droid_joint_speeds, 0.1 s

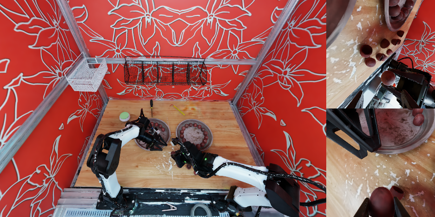R joints 54 79 41 -7 3 14, 222 -9 96, 45 54 -71, 66 -74 -14, 29. L joints -18 104 66 -47 59 -26, 265 60 109, -23 -84 -50, 20 -54 82, 51. Camera -92 60 861, 66 0 -75, 1 -100 1

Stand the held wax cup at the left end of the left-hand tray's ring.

[-0.45, -0.08, -0.14, 0.18, -0.65, -0.43, 0.75, -0.06, 0.26, 0.20, -0.18, 0.18, 0.37, 0.47]
